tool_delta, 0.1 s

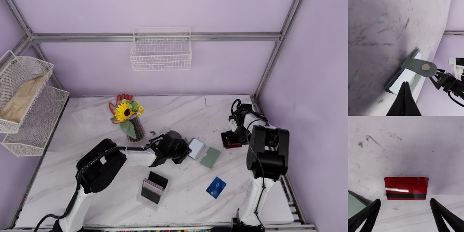R 293 855 517, -2 99 14, 99 0 13, 94. L 71 858 480, 65 64 41, 50 -76 40, 0. Camera 882, 0 78 63, 100 0 0

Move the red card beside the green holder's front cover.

R499501509499501502501 L502486501506502499501
